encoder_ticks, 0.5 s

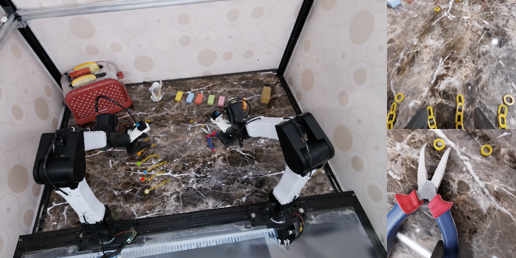R joints 20 96 47 -14 -6 -15, 338 -167 22, 39 26 -88, 59 -81 2, 16. L joints -3 103 48 -8 46 60, 351 169 40, 29 -73 -62, -95 -31 -8, 49. Camera -178 -2 859, 57 -4 -82, -11 -99 -2
2279,3138,2588,1885,1974,1874,16,2017,3215,2593,1961,2568,2727,49

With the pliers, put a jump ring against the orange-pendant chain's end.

2334,3050,2539,1960,2017,1983,57,2020,3265,2600,1946,2569,2736,26
